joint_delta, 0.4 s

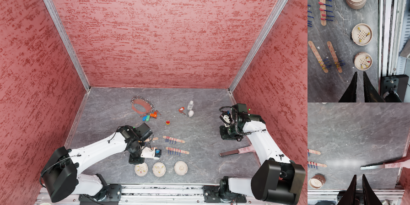R joints -8 76 59 -61 -3 -8, 255 -336 136, 21 0 -98, 0 -100 0, 13. L joints -47 78 53 -59 12 46, 136 107 103, -9 -22 -97, -99 7 7, 13. Camera -124 56 882, 63 -1 -77, 1 -100 1

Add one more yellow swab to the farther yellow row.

R500500500500500500501 L473487476496573671501
